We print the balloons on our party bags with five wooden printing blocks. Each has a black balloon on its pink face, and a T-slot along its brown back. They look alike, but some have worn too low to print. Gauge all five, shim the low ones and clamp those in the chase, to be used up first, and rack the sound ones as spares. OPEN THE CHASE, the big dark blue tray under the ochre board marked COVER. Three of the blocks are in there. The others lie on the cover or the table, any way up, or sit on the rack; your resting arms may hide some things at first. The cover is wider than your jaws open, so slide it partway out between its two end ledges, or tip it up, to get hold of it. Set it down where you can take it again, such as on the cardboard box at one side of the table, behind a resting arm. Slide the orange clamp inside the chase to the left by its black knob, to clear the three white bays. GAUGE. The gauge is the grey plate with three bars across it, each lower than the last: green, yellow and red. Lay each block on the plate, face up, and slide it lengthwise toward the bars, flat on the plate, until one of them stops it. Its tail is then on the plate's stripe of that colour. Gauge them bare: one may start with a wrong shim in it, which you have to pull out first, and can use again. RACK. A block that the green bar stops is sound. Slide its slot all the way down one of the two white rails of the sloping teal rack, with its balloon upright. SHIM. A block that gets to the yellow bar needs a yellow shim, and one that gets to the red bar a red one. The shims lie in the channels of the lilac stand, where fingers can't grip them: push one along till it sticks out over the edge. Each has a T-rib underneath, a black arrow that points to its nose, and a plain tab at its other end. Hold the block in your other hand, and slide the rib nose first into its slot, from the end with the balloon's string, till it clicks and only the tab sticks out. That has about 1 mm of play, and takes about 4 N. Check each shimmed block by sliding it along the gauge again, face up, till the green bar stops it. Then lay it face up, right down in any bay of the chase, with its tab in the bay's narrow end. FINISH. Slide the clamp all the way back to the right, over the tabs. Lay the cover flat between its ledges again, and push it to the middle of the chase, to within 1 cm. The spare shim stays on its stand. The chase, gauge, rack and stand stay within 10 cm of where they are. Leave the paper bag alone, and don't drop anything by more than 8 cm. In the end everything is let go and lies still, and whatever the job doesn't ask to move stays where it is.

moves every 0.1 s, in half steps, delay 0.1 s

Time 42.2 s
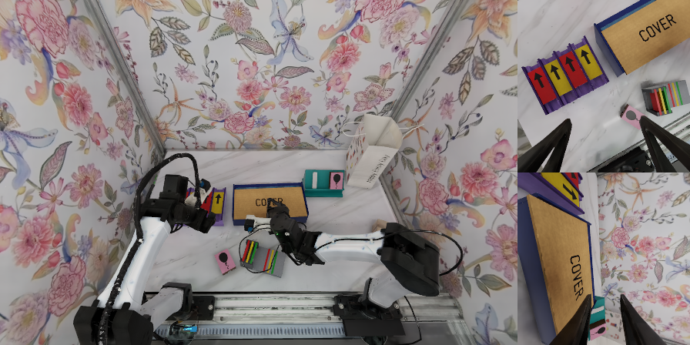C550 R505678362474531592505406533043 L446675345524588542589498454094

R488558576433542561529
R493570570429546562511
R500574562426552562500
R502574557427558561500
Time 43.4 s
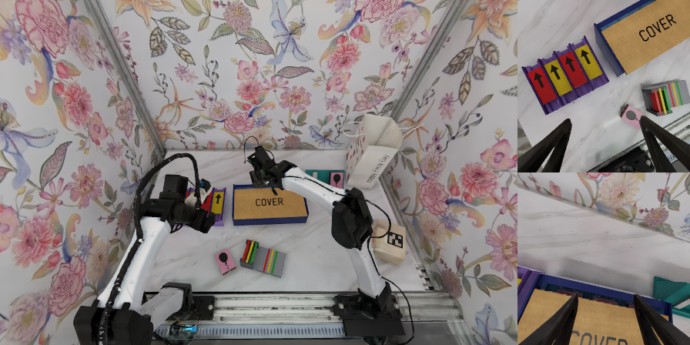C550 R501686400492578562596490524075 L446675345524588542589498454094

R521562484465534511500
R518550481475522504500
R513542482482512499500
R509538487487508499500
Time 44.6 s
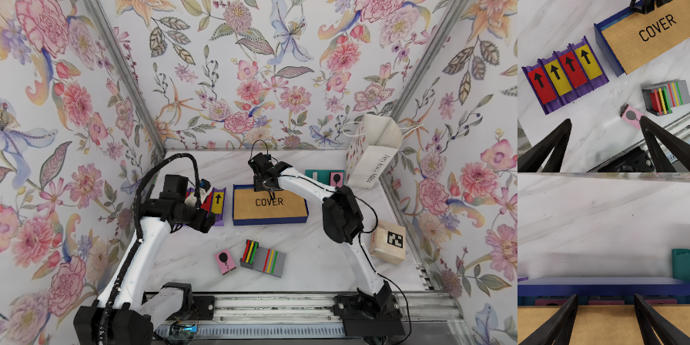C550 R505701397497587549600500506075 L446675345524588542589498454094

R499518499
R500518497
R502520486
R503522476
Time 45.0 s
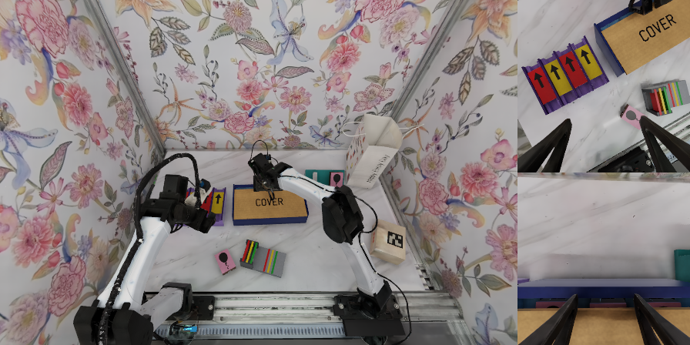C550 R505702398496587550600501506075 L446675345524588542589498454094

R505516462
R506508449
R507510439496500496500
R506512437493500496500
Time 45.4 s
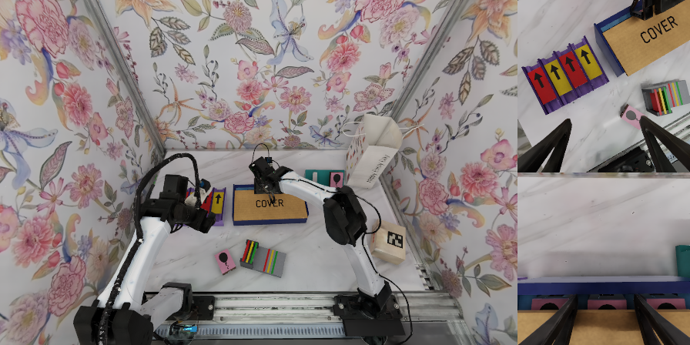C550 R505703395496586551600502505075 L446675345524588542589498454094

R505512447493500496500
R507514454494500495500
R508514464494500495500
R509514467493500496500
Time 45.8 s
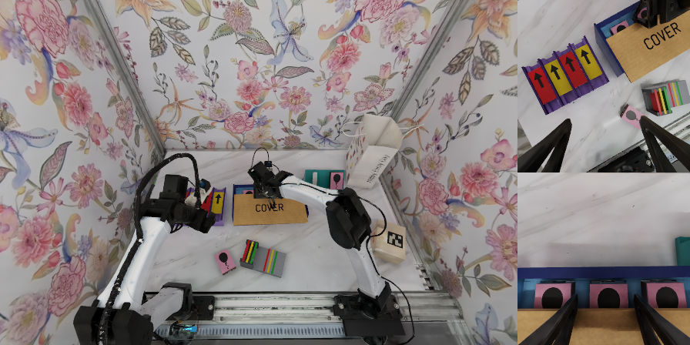C550 R505703390496586552600502505075 L446675345524588542589498454094

R509514473491500495500
R509514473491498495500
R507514474491498495500
R509514473491498495500
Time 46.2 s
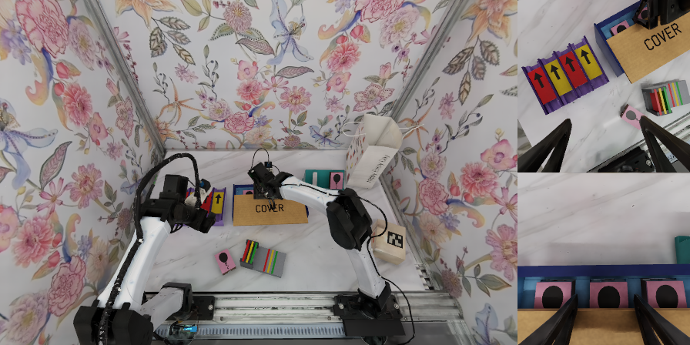C550 R505703390496585552600502505075 L446675345524588542589498454094

R509514476491500495500
R506514481493500496500
R505514486493500496500
R505512488496498496500
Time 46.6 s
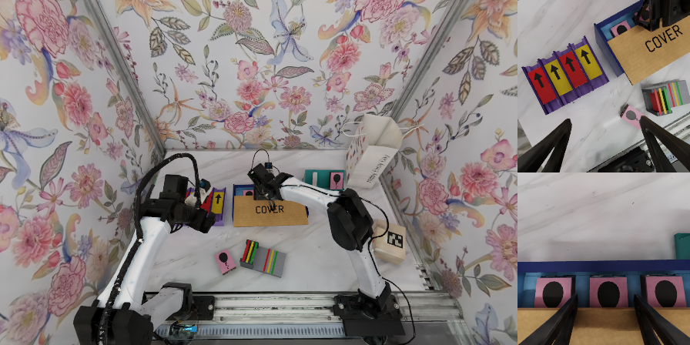C550 R505703388496586551600502505075 L446675345524588542589498454094

R507512490496498496500
R505512491496498496500
R504512496
R504512496
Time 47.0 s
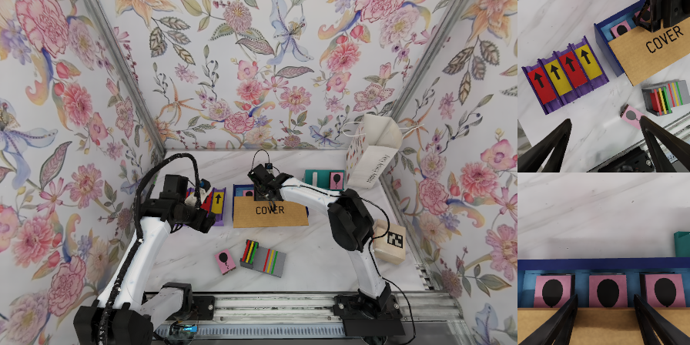C550 R505703387496586551600502505075 L446675345524588542589498454094

R506510497
R506510497
R506510497
R504496496
R504480496
R506460497
R503442500
R495430509
R485420522512500508500
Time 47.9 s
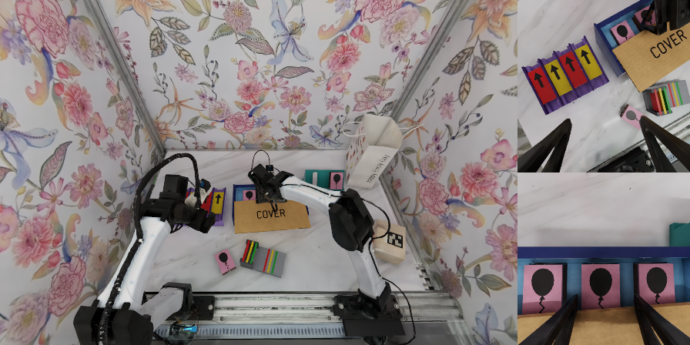C550 R508703383501590543600496505075 L446675345524588542589498454094

R477424519524486503481
R474428511534470499481
R473424494546448488489
R475418483556432481500
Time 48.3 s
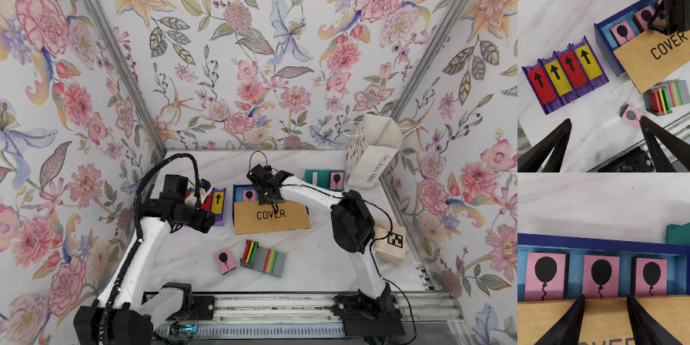C550 R508701379502590543599491515057 L446675345524588542589498454094

R474414478563424473500
R468410484568422473500
R468410484574422470500
R470408483575424469500
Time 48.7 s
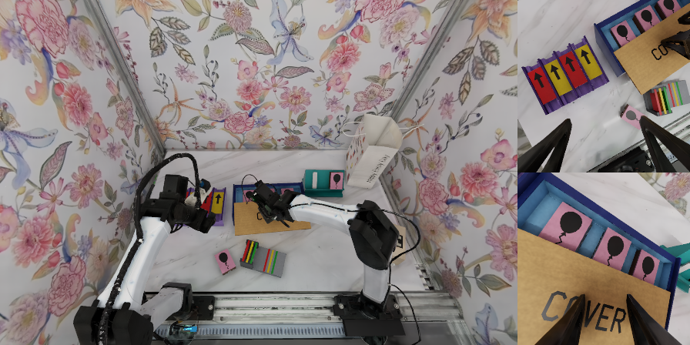C550 R509699366498583556581469549056 L446675345524588542589498454094

R474408478576428467500
R474402476579432467500
R475394477584438471500
R476390473588442472500
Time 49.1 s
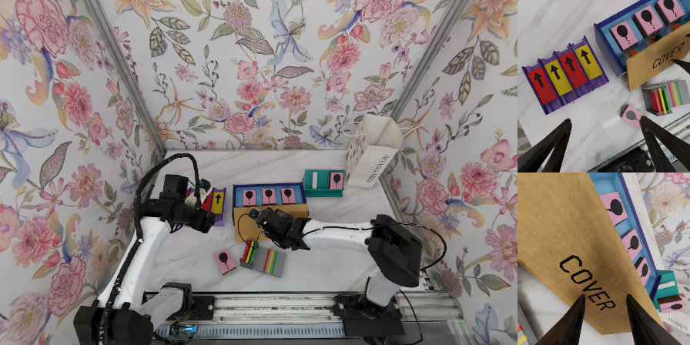C550 R512701353491571569540439568056 L446675345524588542589498454094

R479410473585450475500
R483430474581458480500
R481436485572470490500
R477432495562480503500
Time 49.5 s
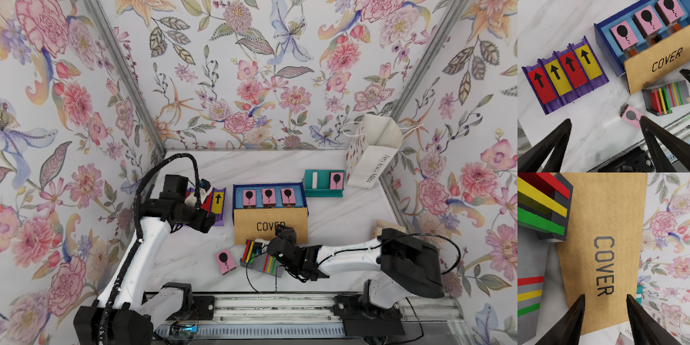C550 R515705342481555581495417555056 L446675345524588542589498454094

R467432516552492521500
R463446526542500528500
R466454531535506533500
R464450530530508536500
